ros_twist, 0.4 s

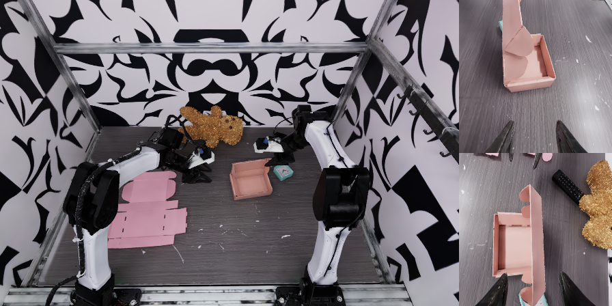R 419 -199 188, 13 60 -79, 96 13 26, 54. L 389 10 120, -1 -80 -60, -100 0 2, 45. Camera -120 -52 878, 63 -2 -78, -1 -100 1

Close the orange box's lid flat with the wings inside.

right_twist: {linear: {x: 0.015, y: 0.037, z: -0.043}, angular: {x: 0.00, y: 0.00, z: 0.00}}
right_gripper: {position: 0.055}
left_twist: {linear: {x: 0.000, y: 0.000, z: 0.000}, angular: {x: 0.00, y: 0.00, z: 0.00}}
left_gripper: {position: 0.045}
